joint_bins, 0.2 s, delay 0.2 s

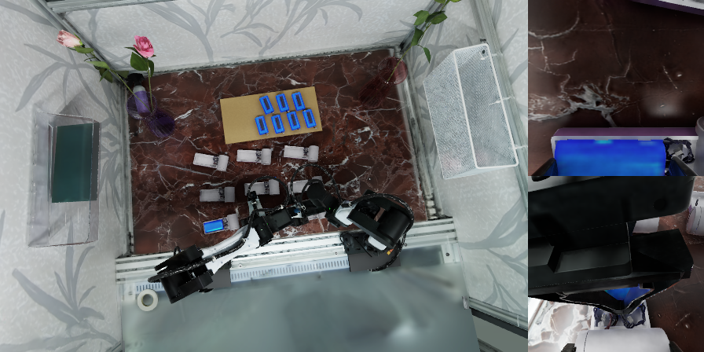R joints 47 107 18 54 -46 -26, 129 11 30, -14 91 -40, 99 15 -1, 56. L joints -68 89 45 -44 -10 -77, 117 88 31, 17 3 -99, 16 -99 0, 72. Camera 108 72 1103, 16 -2 -99, -11 -99 0

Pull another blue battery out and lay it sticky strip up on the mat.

128 128 128 128 128 128 41 128 122 133 118 128 128 150
